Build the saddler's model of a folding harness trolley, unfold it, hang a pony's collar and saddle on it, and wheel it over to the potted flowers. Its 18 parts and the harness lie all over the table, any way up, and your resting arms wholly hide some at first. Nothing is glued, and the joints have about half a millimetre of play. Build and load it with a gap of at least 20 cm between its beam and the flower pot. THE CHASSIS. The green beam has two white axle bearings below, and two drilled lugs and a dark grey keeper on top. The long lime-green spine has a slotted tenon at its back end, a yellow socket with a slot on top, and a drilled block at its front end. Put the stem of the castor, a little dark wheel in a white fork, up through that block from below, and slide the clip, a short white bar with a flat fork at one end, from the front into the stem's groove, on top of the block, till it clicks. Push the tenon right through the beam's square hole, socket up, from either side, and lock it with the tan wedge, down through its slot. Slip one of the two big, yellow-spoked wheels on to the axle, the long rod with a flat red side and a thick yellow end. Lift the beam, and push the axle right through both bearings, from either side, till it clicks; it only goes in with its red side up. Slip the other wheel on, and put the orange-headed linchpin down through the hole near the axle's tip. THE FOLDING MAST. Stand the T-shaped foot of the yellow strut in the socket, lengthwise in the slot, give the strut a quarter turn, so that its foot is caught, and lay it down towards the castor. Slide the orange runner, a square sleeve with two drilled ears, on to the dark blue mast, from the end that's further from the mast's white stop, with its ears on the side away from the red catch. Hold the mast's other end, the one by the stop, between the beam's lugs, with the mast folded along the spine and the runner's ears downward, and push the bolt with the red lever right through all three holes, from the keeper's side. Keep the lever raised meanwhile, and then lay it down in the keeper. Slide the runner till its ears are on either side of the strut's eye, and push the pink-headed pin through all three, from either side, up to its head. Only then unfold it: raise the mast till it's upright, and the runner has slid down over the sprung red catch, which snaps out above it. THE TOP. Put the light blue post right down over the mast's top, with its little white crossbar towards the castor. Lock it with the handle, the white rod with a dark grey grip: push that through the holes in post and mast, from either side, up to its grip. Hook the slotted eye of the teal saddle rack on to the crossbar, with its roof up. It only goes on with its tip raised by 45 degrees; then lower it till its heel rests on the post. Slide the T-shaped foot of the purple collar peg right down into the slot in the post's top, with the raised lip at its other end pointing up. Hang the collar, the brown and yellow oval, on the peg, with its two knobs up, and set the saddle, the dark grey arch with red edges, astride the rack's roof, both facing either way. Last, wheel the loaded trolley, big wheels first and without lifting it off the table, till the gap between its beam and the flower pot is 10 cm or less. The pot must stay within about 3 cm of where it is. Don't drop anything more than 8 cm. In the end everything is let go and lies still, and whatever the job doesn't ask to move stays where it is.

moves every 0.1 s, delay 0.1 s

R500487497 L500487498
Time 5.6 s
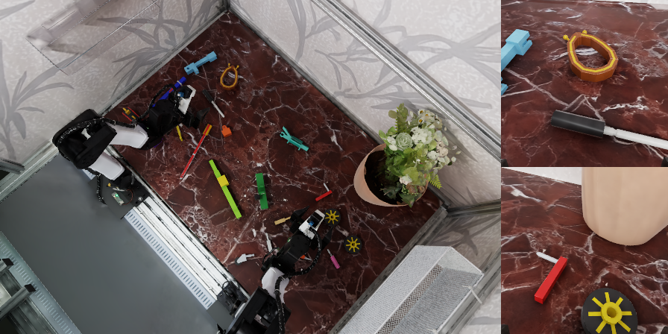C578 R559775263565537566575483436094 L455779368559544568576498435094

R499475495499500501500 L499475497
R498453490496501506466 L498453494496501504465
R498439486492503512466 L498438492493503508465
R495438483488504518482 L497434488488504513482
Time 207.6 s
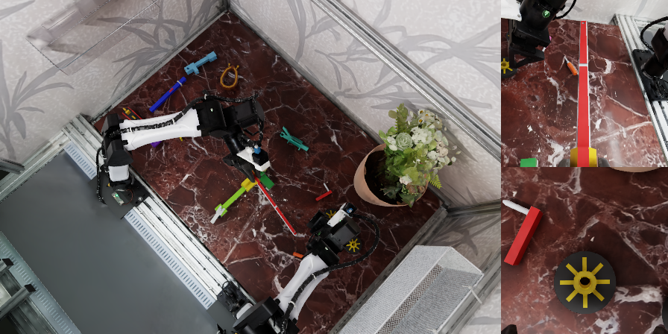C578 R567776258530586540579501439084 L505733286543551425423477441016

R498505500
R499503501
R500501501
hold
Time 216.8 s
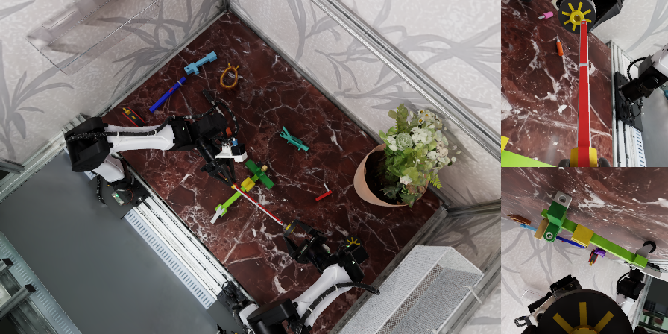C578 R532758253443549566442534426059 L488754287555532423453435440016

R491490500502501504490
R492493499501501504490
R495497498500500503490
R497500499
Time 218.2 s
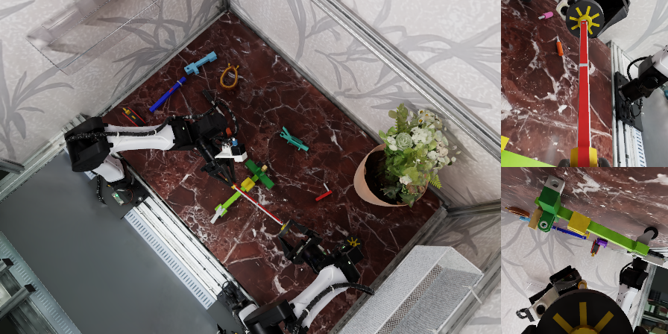C578 R528757253441544567439531427059 L488754287555532423453435440016

R501499502503502498490
R502498503502501498490
R503498503
R503498503
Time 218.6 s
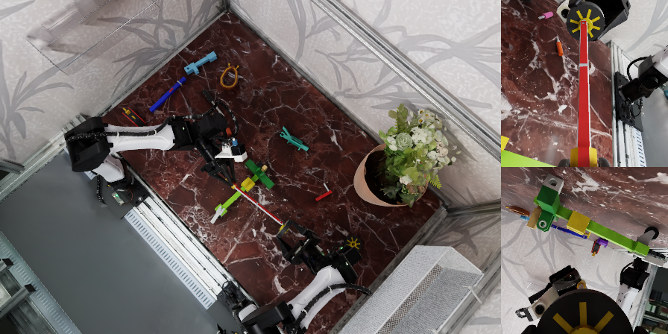C578 R527757253441544568439531427059 L488754287555532423453435440016

R504498503
R503498502
R503498502
R502498501
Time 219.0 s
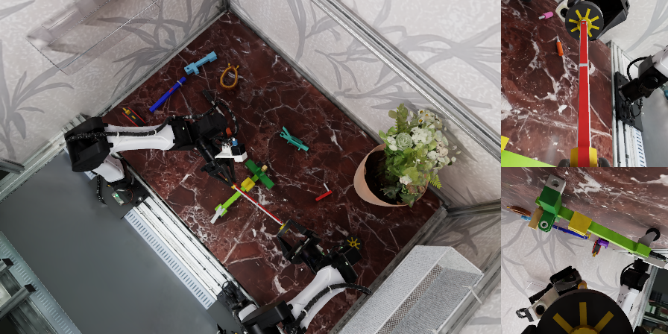C578 R527757253442544569439532428059 L488754287555532423453435440016

R502498501
R501498501
R501498501
hold
hold
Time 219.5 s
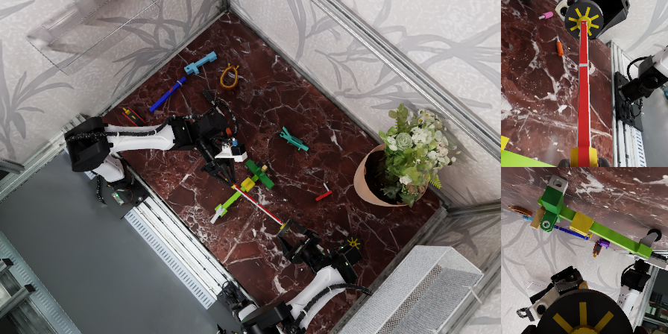C578 R527757253442544569439533428059 L488754287555532423453435440016

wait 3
R499500500
R498500501
R498500502
R497500502
R497501501
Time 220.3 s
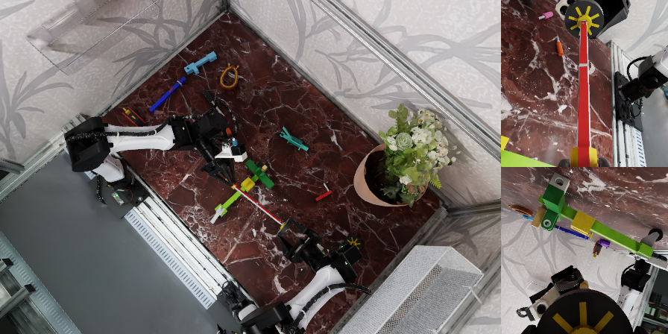C578 R527756254442544569439533428059 L488754287555532423453435440016

R497501501
R497502501
R496502501500501502490
R496503500
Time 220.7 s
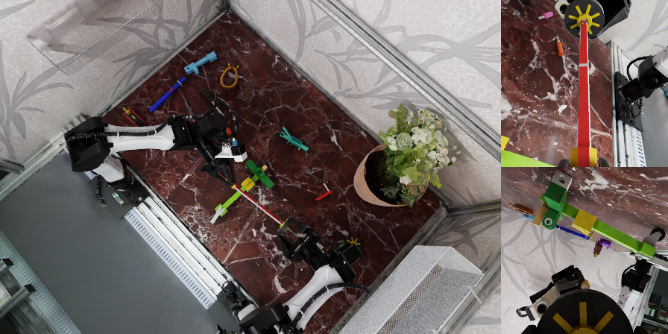C578 R527756255443544569440534428059 L488754287555532423453435440016

R496503499
R496503499
R496503499
R496503499
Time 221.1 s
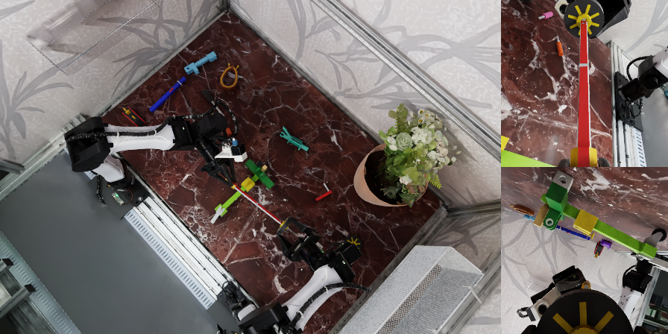C578 R527756255443544570439534428059 L488754287555532423453435440016

R497503498
R498502498
R498501498
R499501498
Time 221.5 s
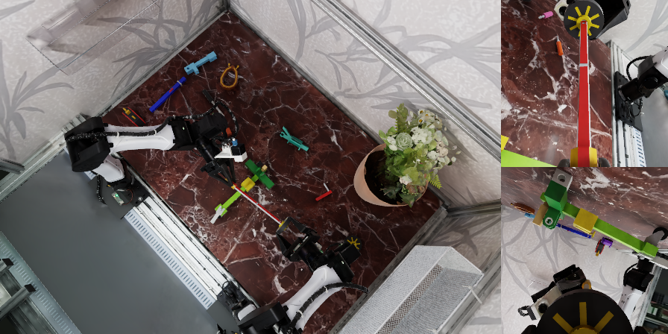C578 R526756255443543570438534429059 L488754287555532423453435440016

R499501498
R499501498
R499501498
R499501498
R499501498
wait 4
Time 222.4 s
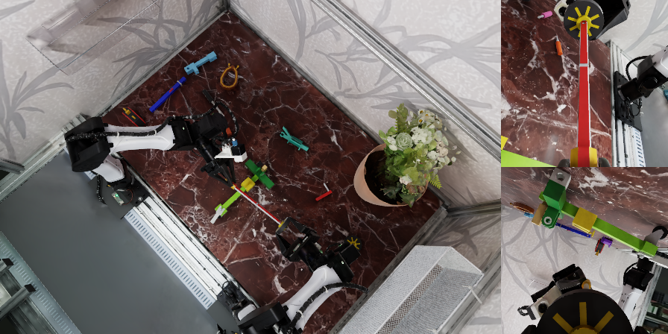C578 R526756255443542570438533429059 L488754287555531423453435440016

R499501500
hold
R498501501499500501490
R498501501
R498501501
R497502502
R498501502
R498501502
R498501502 L502500501
R498501502 L502500501
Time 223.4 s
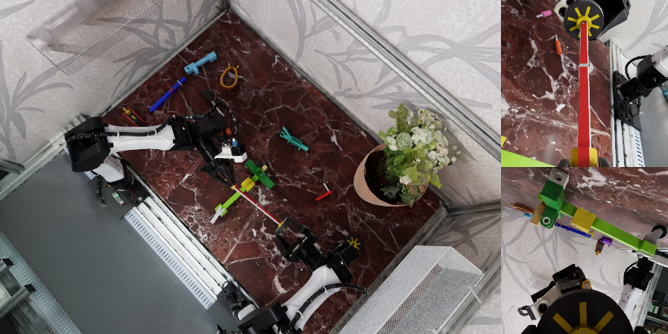C578 R526756255443543570438533429059 L488754286555531422453435441016

R498501502 L502500501
R499500502 L501499501
R498500503 L501499501
R496500503 L501499501
